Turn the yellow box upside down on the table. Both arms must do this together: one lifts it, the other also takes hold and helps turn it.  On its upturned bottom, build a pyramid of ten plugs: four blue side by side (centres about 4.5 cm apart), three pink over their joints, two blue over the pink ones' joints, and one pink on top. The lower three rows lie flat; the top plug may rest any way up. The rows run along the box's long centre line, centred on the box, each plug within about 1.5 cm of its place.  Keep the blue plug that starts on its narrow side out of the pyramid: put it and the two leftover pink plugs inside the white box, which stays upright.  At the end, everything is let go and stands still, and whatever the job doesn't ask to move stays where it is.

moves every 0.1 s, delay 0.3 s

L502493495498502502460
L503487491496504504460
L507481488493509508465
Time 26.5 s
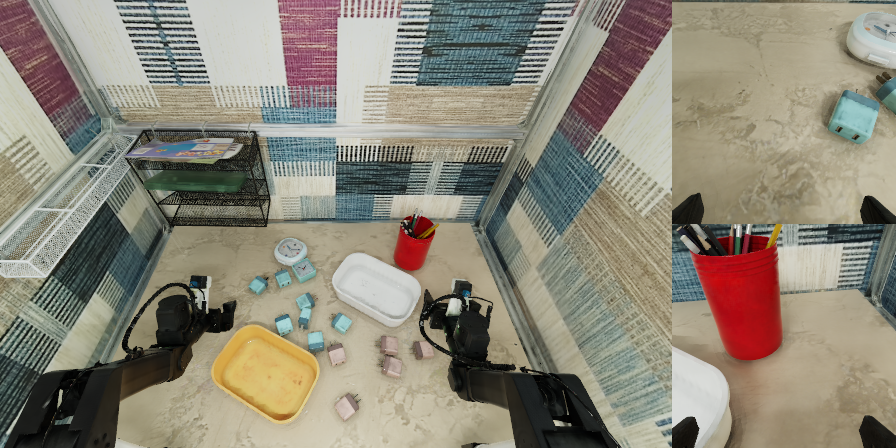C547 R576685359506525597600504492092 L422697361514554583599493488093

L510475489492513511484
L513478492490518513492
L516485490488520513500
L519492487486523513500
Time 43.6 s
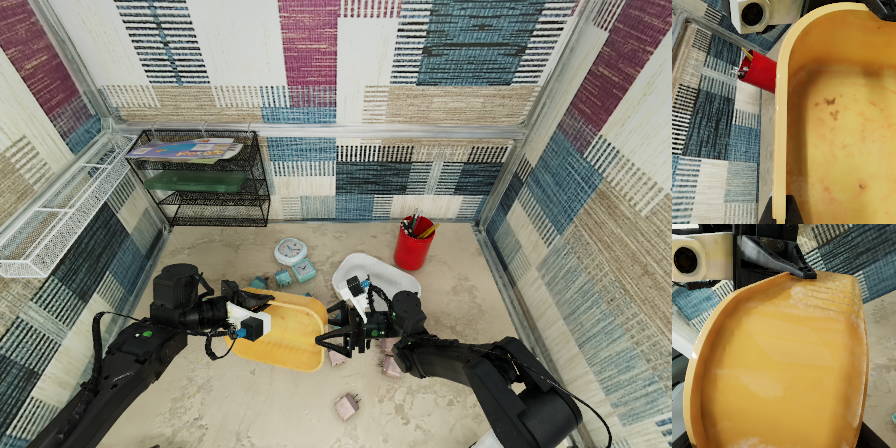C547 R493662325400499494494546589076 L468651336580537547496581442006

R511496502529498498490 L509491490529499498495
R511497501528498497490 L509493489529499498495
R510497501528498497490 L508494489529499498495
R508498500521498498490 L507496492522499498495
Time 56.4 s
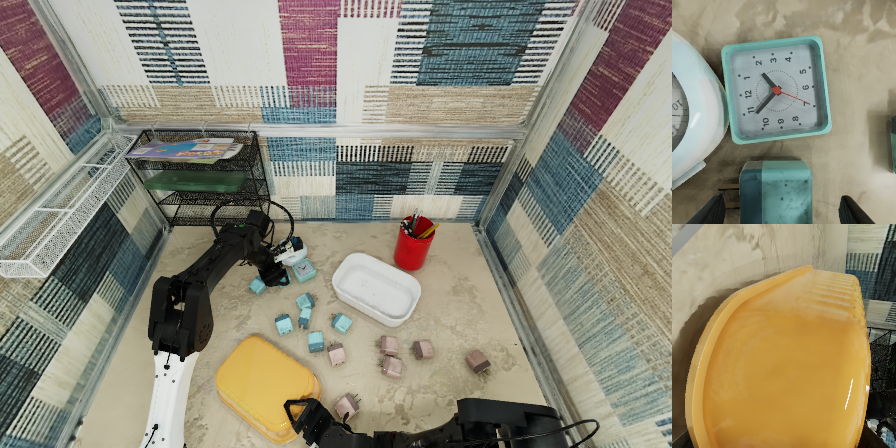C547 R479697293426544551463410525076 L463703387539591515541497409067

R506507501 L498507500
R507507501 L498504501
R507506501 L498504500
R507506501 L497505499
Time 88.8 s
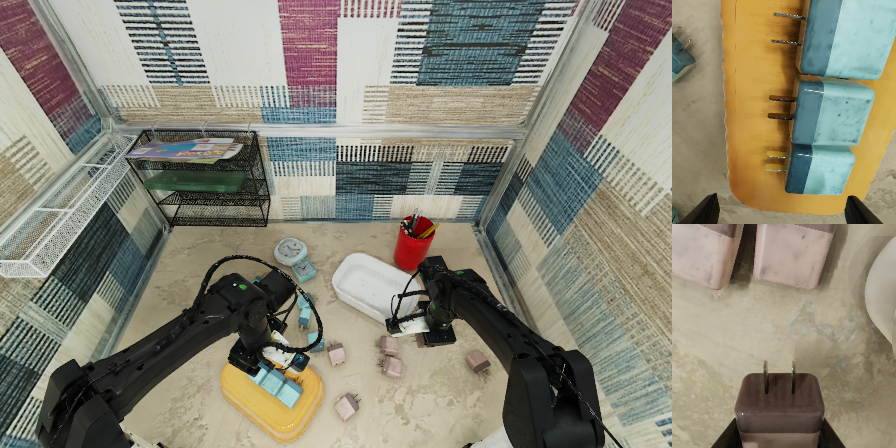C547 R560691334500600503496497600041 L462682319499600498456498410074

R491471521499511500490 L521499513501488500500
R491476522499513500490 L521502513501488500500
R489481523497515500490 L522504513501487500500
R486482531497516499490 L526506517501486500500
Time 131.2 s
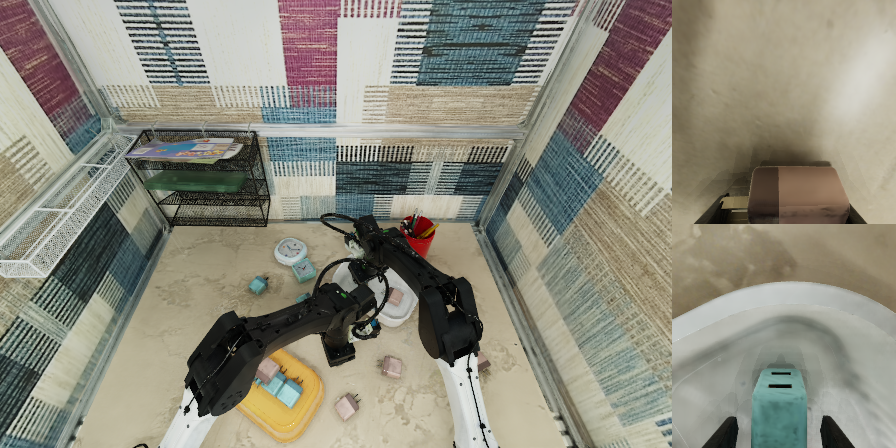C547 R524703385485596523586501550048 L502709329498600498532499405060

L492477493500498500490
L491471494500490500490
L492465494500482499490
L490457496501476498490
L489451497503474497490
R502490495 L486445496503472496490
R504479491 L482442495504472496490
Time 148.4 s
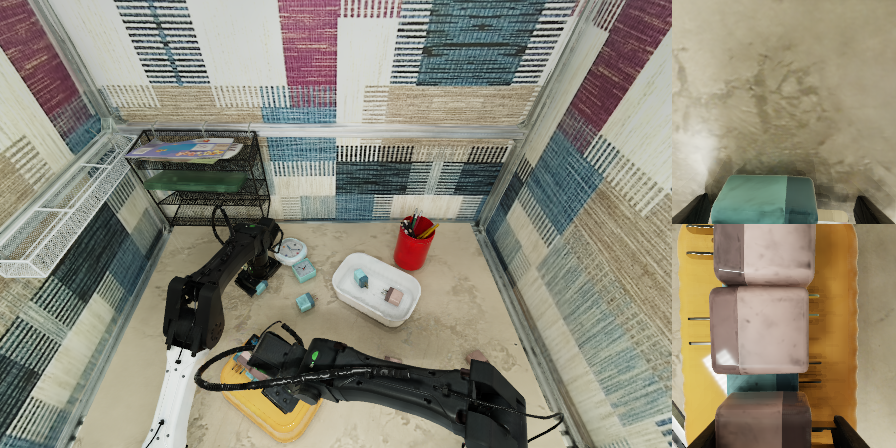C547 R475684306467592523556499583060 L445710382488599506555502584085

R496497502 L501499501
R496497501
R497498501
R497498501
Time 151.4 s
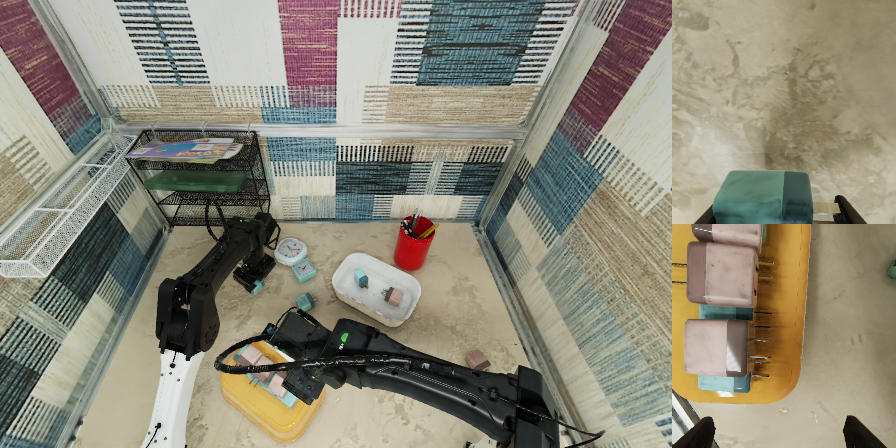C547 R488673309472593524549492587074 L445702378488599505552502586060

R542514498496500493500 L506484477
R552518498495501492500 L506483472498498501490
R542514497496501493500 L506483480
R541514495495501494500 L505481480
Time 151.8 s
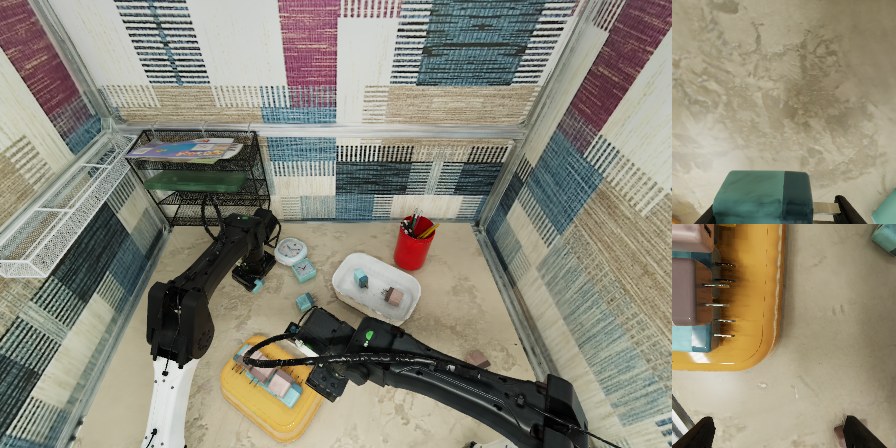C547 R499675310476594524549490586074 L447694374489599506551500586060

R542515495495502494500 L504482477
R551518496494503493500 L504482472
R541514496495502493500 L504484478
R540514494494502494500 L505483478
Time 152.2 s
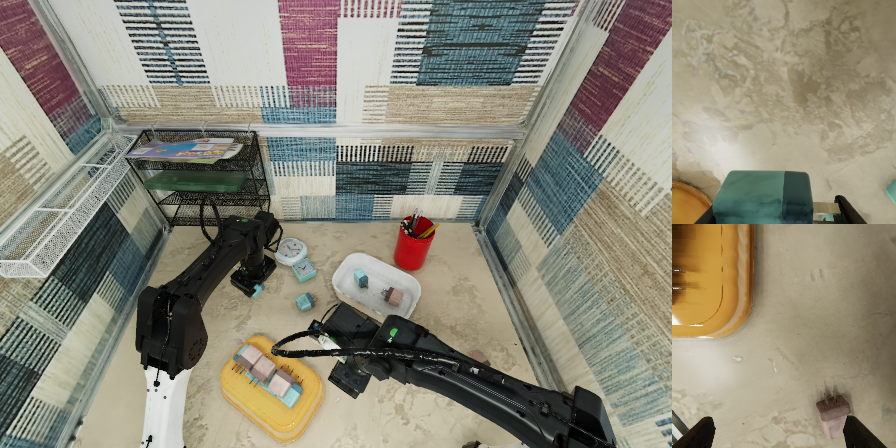C547 R511677312480595524552489585074 L448690367489599506550501586060

R542516494493503494500 L504485476
R551519494492506493500 L504485471
R540516492493504494500 L503486477
R538515491493504495500 L503485477
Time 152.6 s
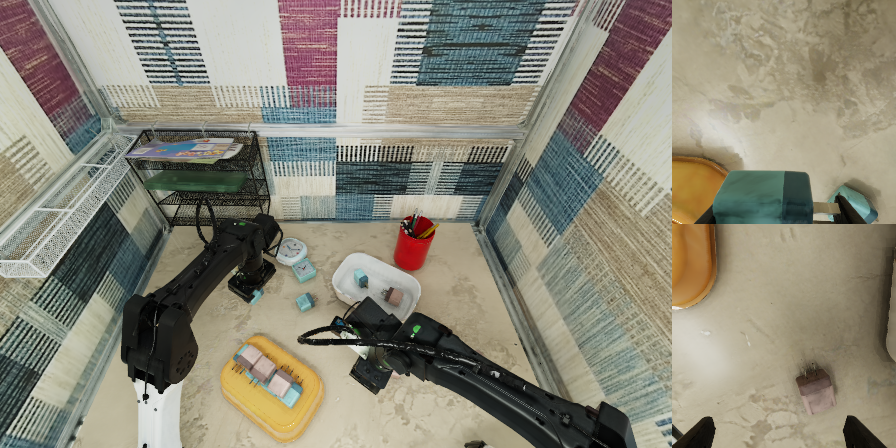C547 R523679314485596524556488582074 L450685360489599506550500587060

R540516492492506495500 L503486475
R549518494491509495500 L504487470
R538516491492506495500 L503488476
R536516489491506496500 L503488476
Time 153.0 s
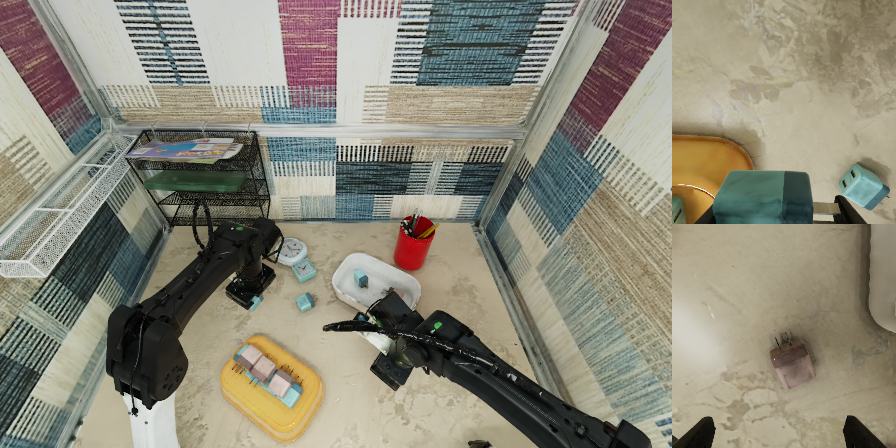C547 R535681316490597523562488578074 L451681353489599507550500586060

R538516490491507497500 L502489474499499501490
R546518492490510497500 L503489469
R536516490491507497500 L502490475
R532515489491507498500 L503489476499501502490
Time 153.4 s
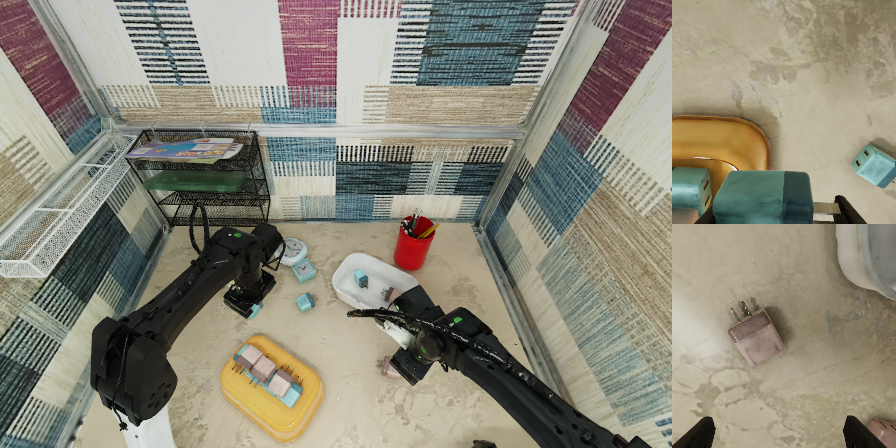C547 R549684319496598521571488570074 L453677345489599507550500586060

R533516491490508499500 L503491474
R541519493490512499500 L504491469498502502490
R531518491490508500500 L502492475
R528519492490507501500 L501491475499501502490
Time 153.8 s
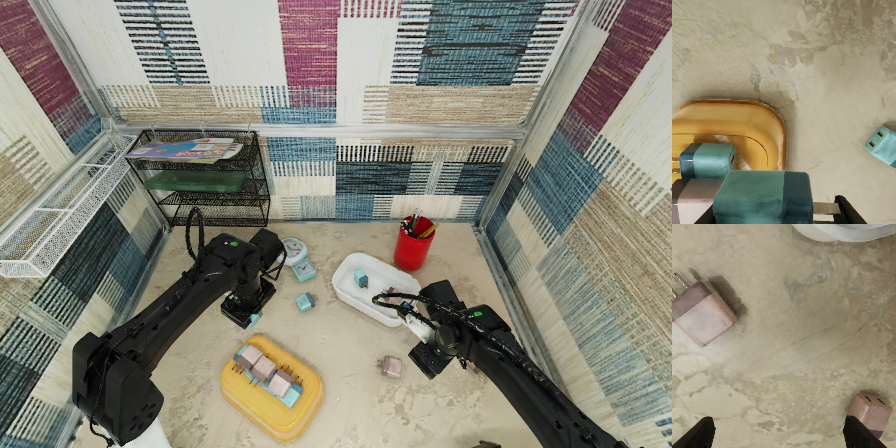C547 R560685320500598520578487562074 L454673338490599508551499586060

R530519495490508502500 L502492473498501502490
R537520498490511502500 L504493468498502503490
R527516498492508502500 L502494474498502502490
R524512500494506503500 L502494476
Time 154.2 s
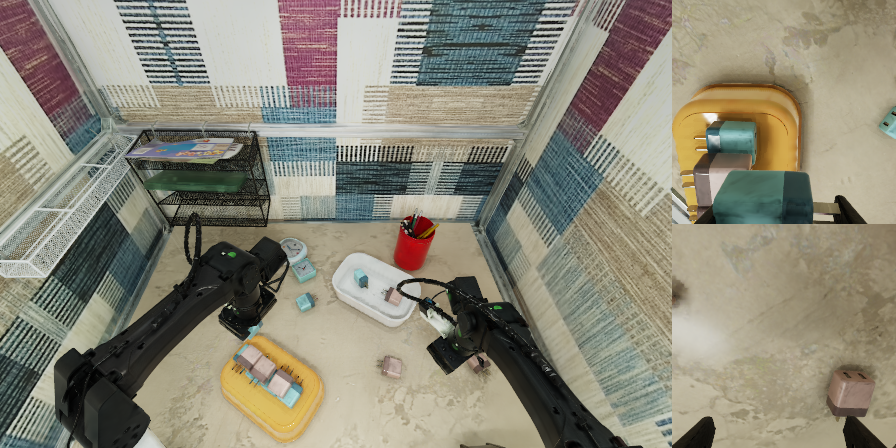C547 R572688321504599515585489551074 L456670331490599508554498584060

R523509502495504503500 L502496478498500503490
R525509502495505503500 L504497478498501503490
R521510500494504503500 L503498479498501503490
R515509498495502504500 L501498483
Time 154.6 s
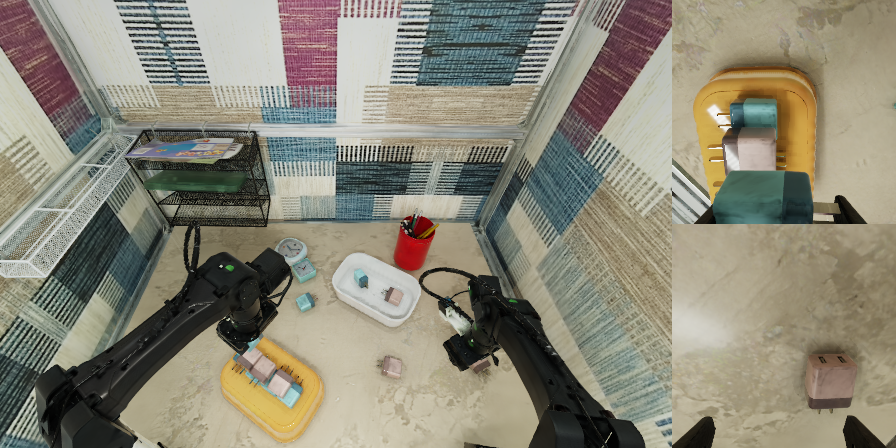C547 R583692322506600508590492542074 L458668323491599508557498582060

R508507497496501504500 L499498488
R504509495495499505500 L498500491499498503490
R501510494494497505500 L498503494499498503490
R501511494494496505500 L498504494499498503490
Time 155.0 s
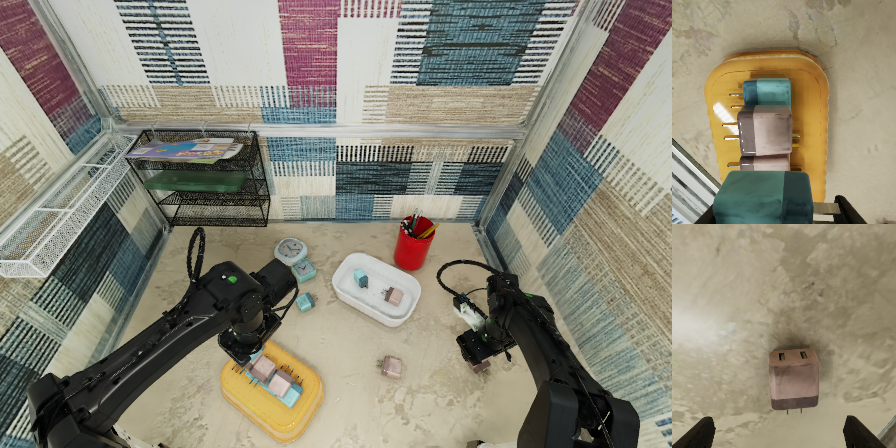C547 R591694324506600506593493536074 L460667318491599508559499581060

R501511493494496505500 L499504495499497502490
R501510493494495505500 L500504496500497502490
R501511493494495505500 L500503497500497501490
R500510493494496505500 L501502498
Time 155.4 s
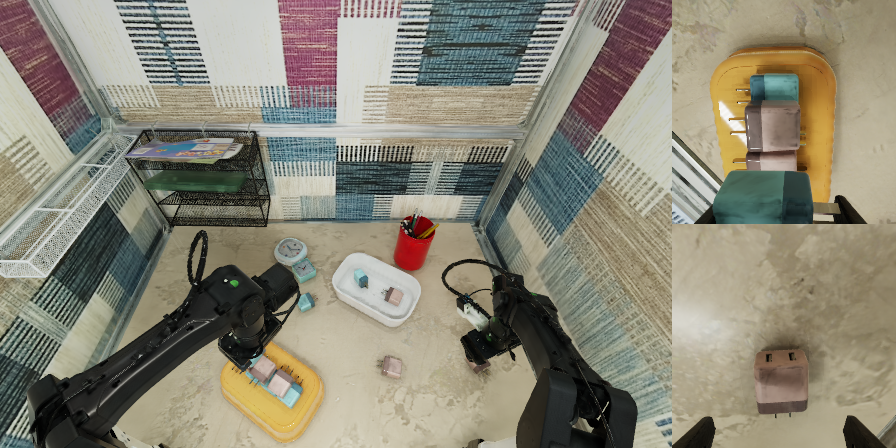C547 R594696324505600504592494538074 L460668316489599507557500582060

R498508493495497505500
R496505493496499505500
R495504493497499505500
R494504493497500505500
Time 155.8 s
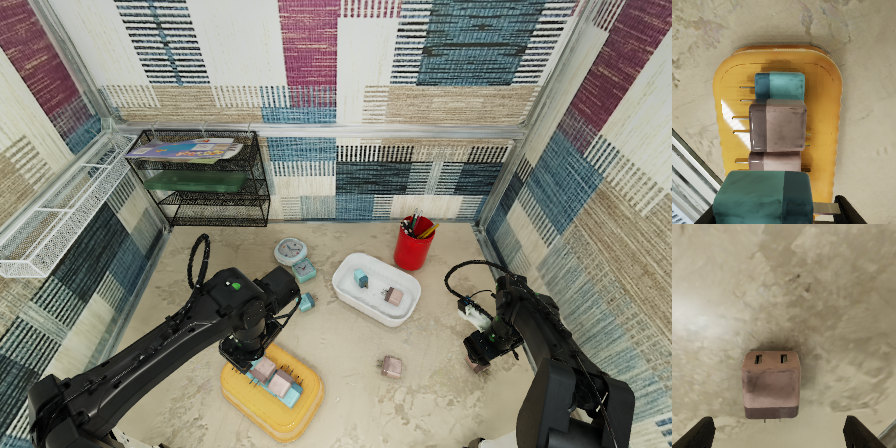C547 R596698324504600501591496542074 L460669315489599507556500583060

R494504493497500504500
R494504493496500504500
R495504493496500503500
R496503493497500502500
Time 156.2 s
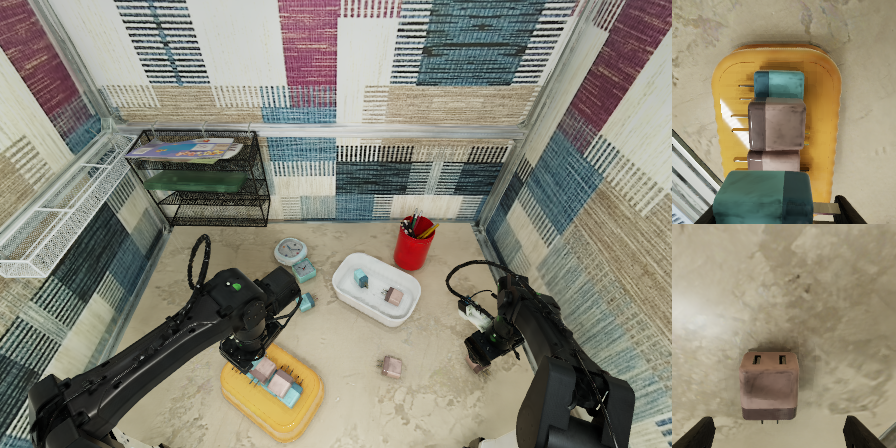C547 R596698325502600502590497543074 L460669315489599507555500583060

R498501495
R499500496
R499500497
R500500498
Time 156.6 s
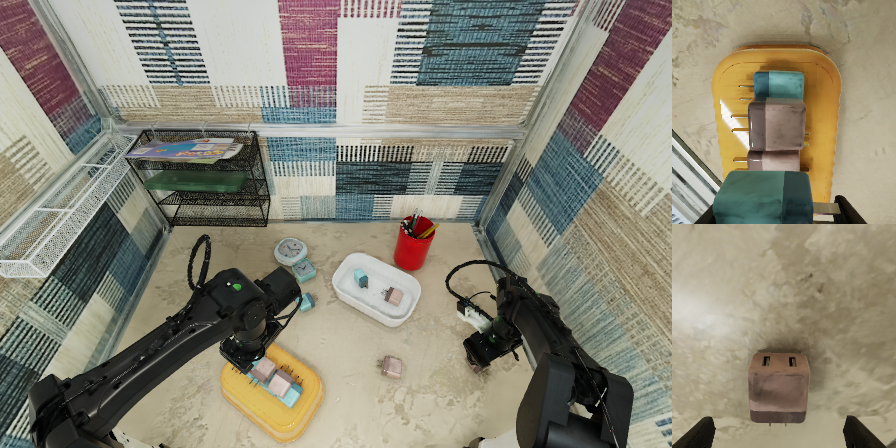C547 R595699324500600499590500543074 L460669315489599507555500584060

hold
hold
R500506499500503500492 L501507501
R500511499500505500492 L501513501
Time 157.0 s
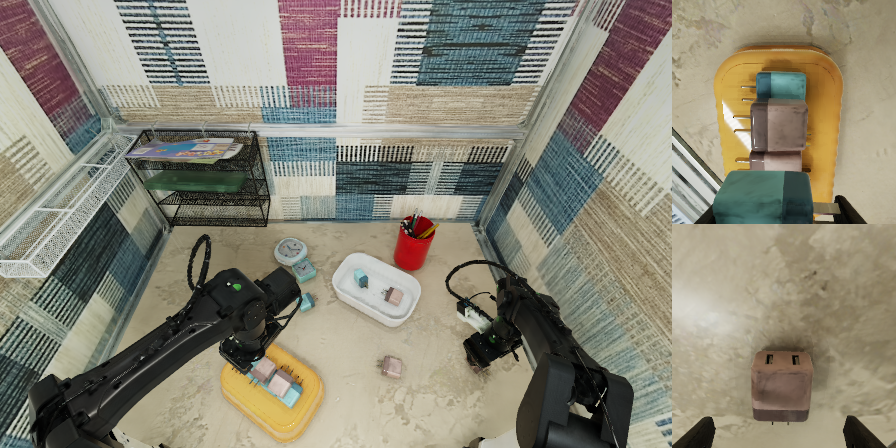C547 R595699323500600499590501543074 L460669315488599507555501584060

R500514501500506500495 L501517501
R501511504501506499500 L502513502
R502510506501505499500 L503510503
R502511505501503499500 L503509504
R501512504 L503510503
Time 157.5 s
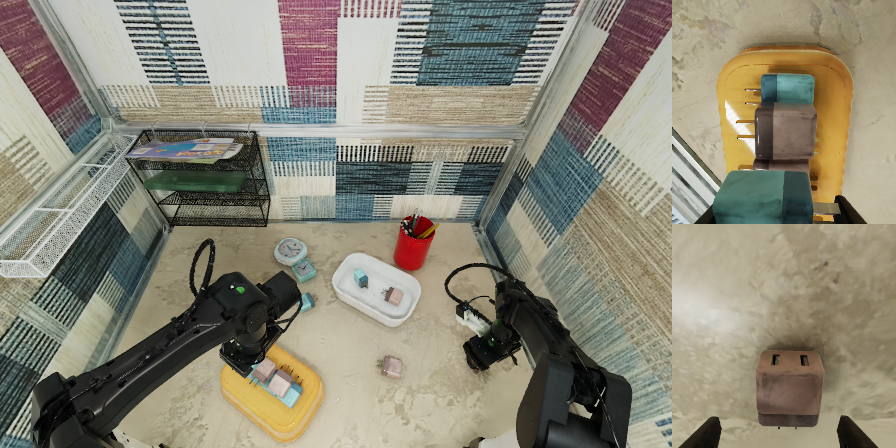C547 R594701322499600497591502541067 L459672314487599505555503584060

R501513504 L503509503
R501513504 L503509503
R501511505 L502508503
R501509504 L502505503
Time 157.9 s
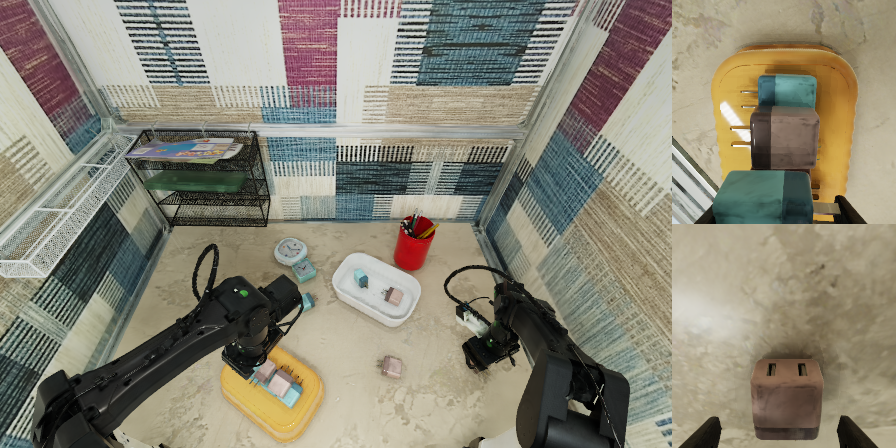C547 R595703322499600498592502540067 L459675314487599505555503584060

R501506505 L502502503
R501505504 L502501502
R501505503 L501501502
R501505503
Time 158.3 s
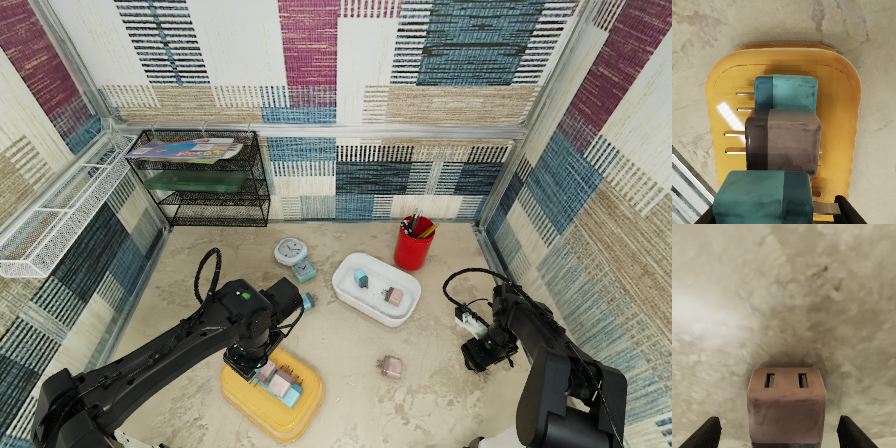C547 R595705322499600498592502540067 L460678314487599505555503584060

R501504502
R500502502
hold
hold
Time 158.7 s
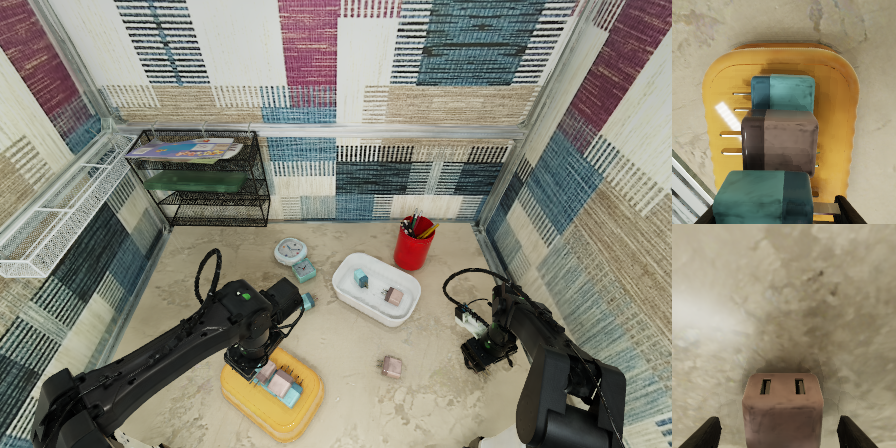C547 R595706323499600498592501538067 L460678315487599506555502584060

hold
hold
hold
L500500500500500501515
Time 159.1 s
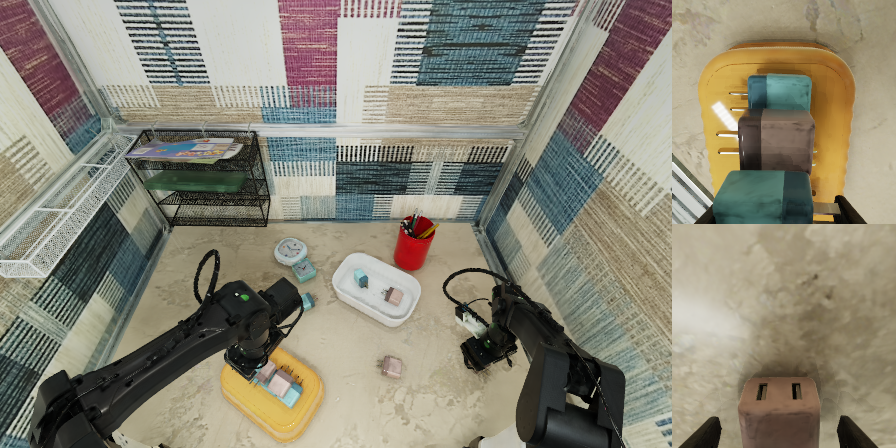C547 R595706323499600499593501537067 L460678315488599507555501584060

L500500500500500501515
L500500500500500501514
hold
hold
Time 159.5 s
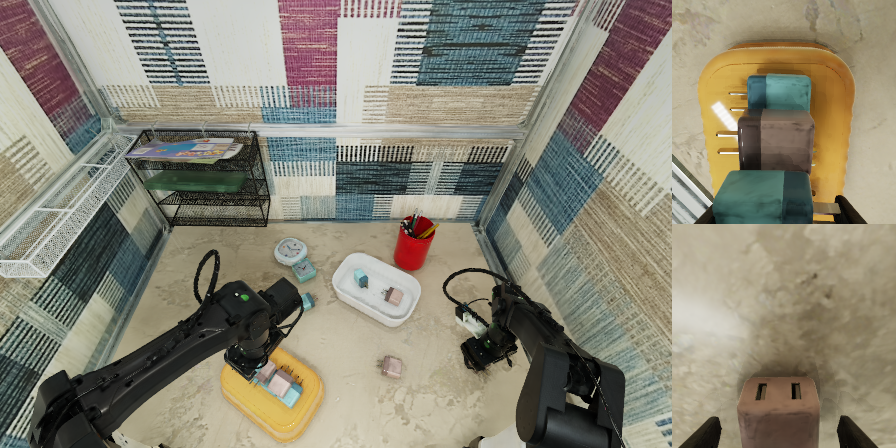C547 R595706323500600498593501537067 L460678315488599507555501584073

hold
L496485495
L492470490
L498464501500504500500
L503465512500507499500
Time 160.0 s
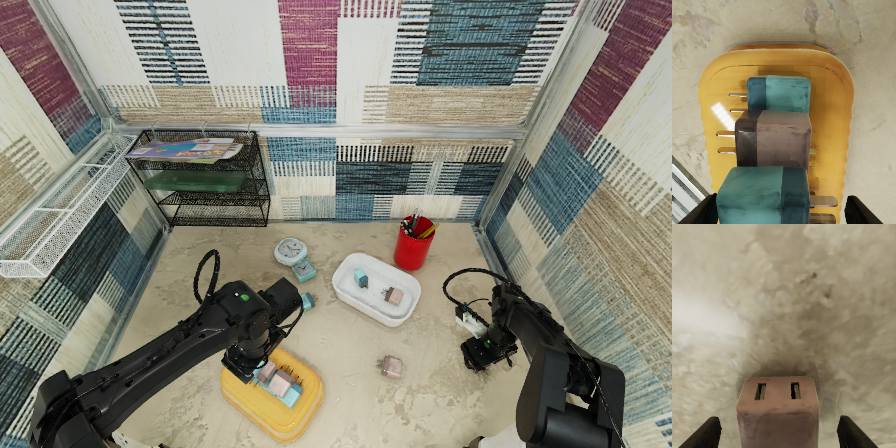C547 R595706323500600498593501537067 L460678315488599507555501584074

L510483524499509500500
L514503531496509502500
L516516536495509503500
L512513527497506502500
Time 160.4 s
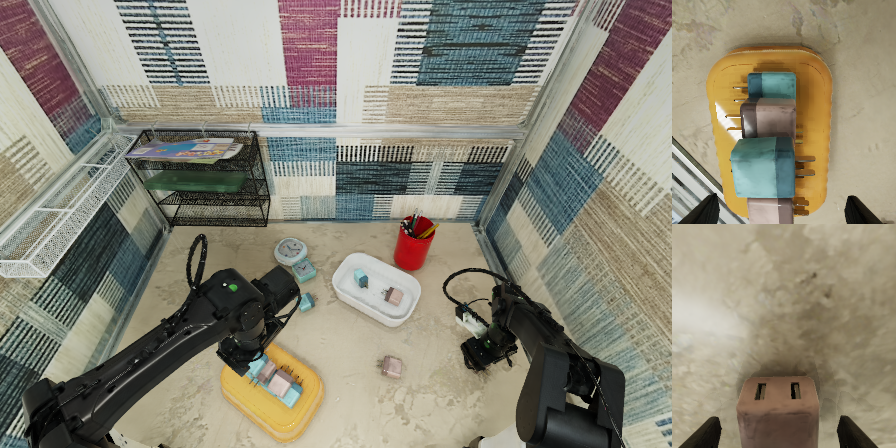C547 R595706323500600498593501537067 L461667317491599511558497581074

L513510530499507500500
L515509534500507499500
L518513543500507499500
L514514534499506499500
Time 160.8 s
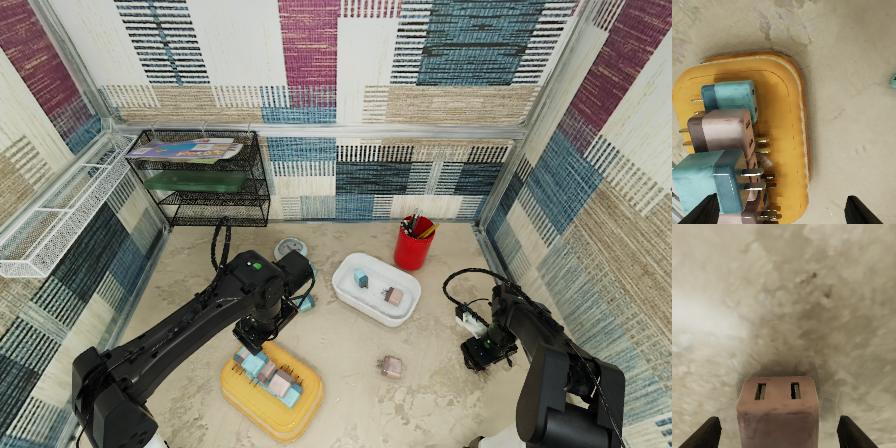C547 R595706323500600498593501537067 L466670325488599508564502577074

L513517533499506499500
L514517534500507499500
L517520541500508498500
L514519533500507499500
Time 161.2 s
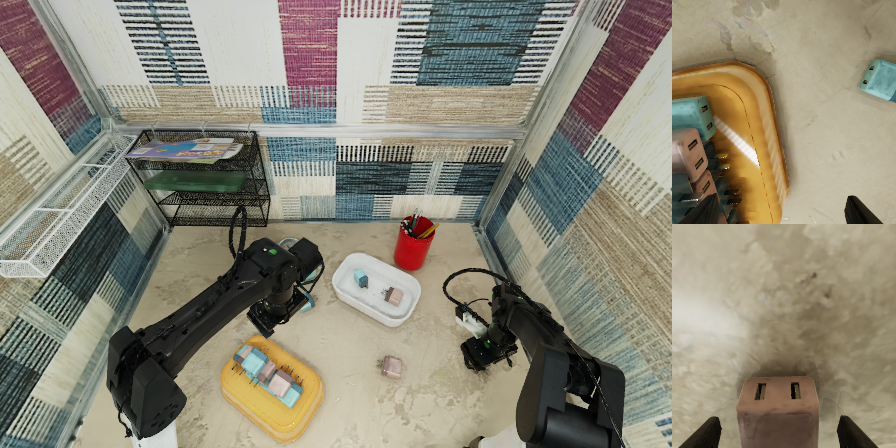C547 R595706323500600498593501537067 L470673335488599508568502573074

L512522533500507499500
L513523533500507499500
L515526540500508498500
L511524532500506499500
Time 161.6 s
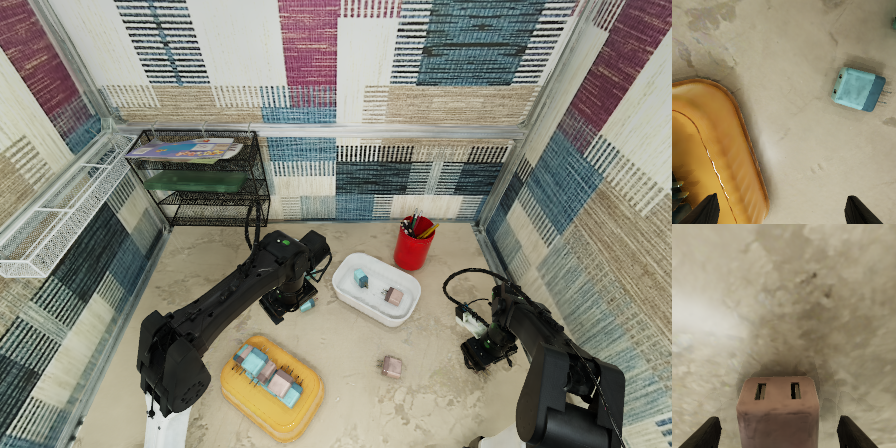C547 R595706323500600498593501537067 L475678344489599509573502568074

L510527531499506499500
L510526530499507499500
L511526533500507498500
L508527528499506499500
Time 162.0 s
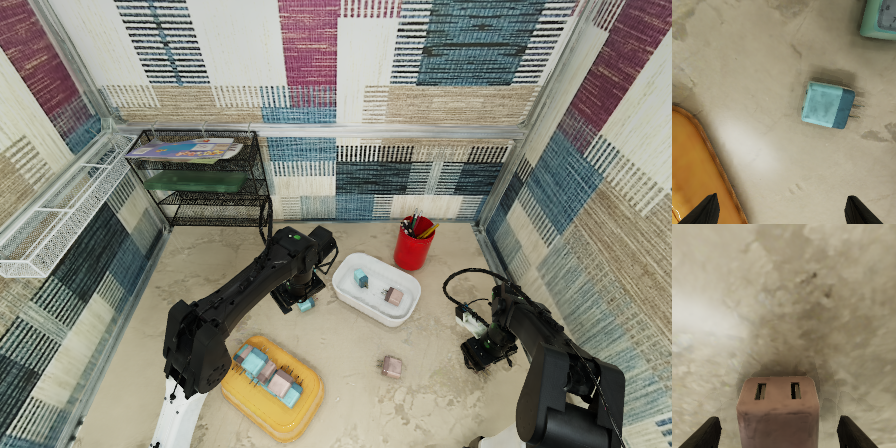C547 R595706323500600498593501537067 L479685354489599509578503563074

L505521519499504499500
L504519515499505499500
L503518512499506498500
L503519513500506498500
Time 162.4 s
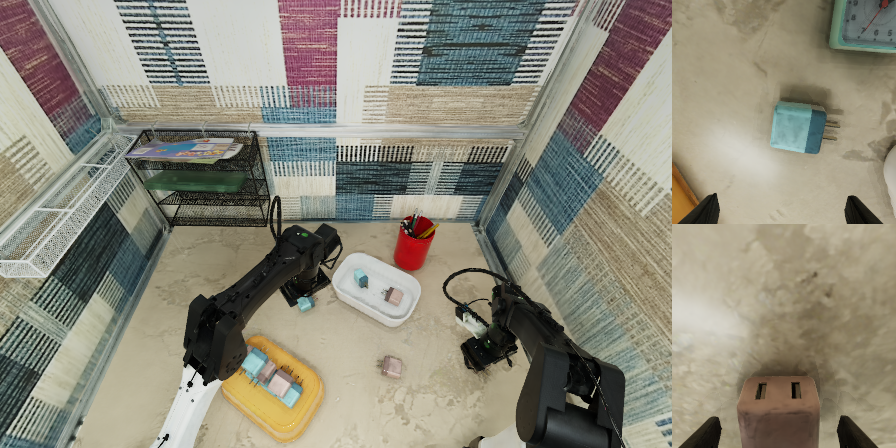C547 R595706323500600498593501537067 L482691361490599511581502558074

L502520513500505498500
L501522511499505499500
L501524509498505499500
L501525509498504499500
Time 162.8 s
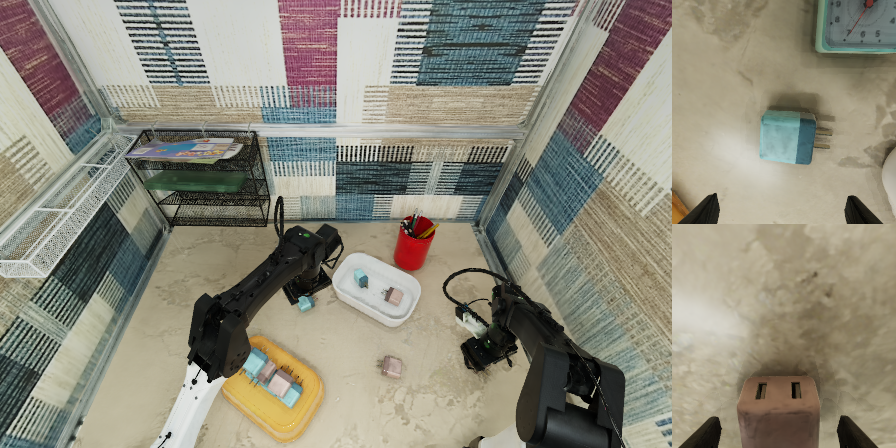C547 R595706323500600498593501537067 L483693363491599512584502554074

L500525509497504499500
L500522508498503499500
L500519507498502499500
L500515505
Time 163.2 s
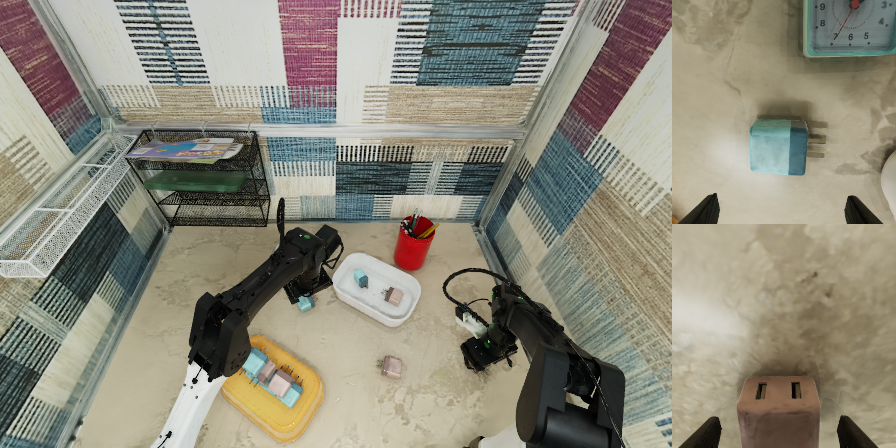C547 R595706323500600498593501537067 L483695365491599513587501550074

L500514504
L500514504
L500514504
L499513503
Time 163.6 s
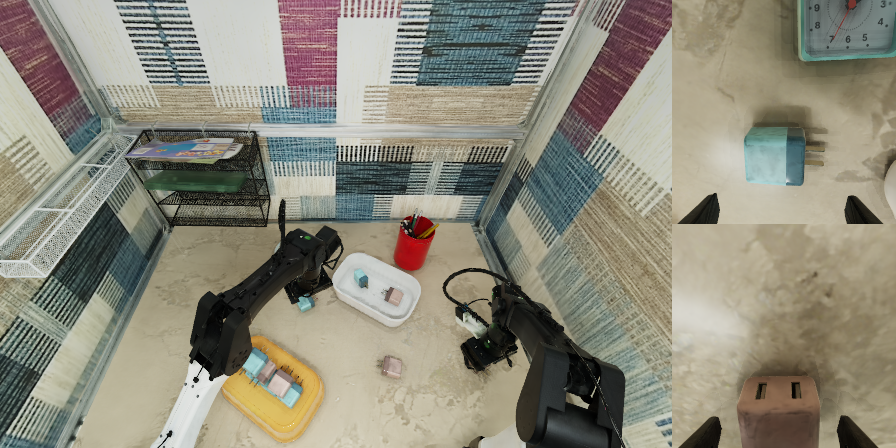C547 R595706323500600498593501537067 L483697365492599513588501548074

L500509502
L501503501
hold
hold
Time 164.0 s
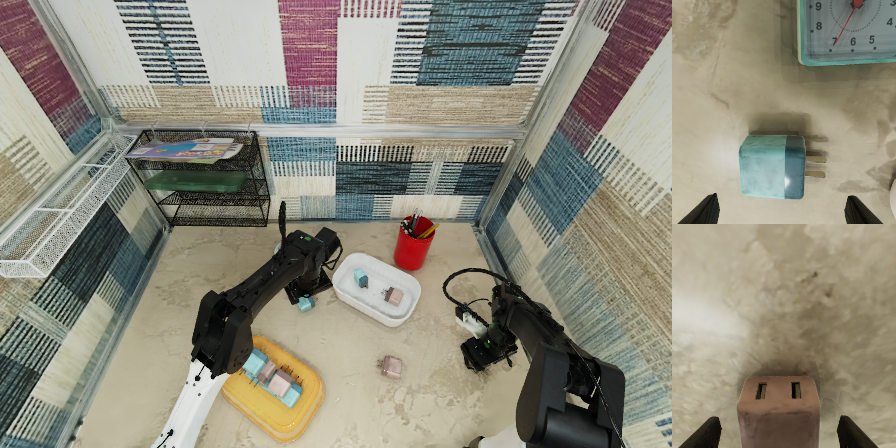C547 R595706323500600498593501537067 L483700366492599511588502548074

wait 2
L500506501500500500506
L500512501500499500506
L499517501
L499515500
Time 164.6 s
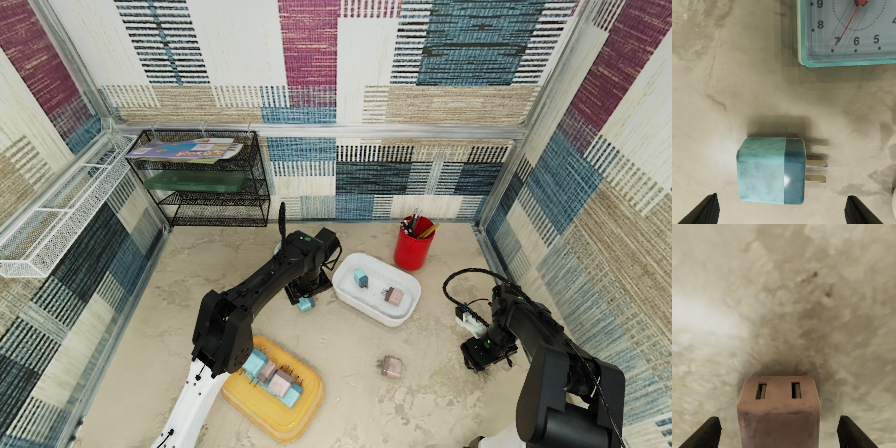C547 R595706323500600498593501537067 L483700366493599511588501548076

L499512501
L500510502
L499511501
L499511500
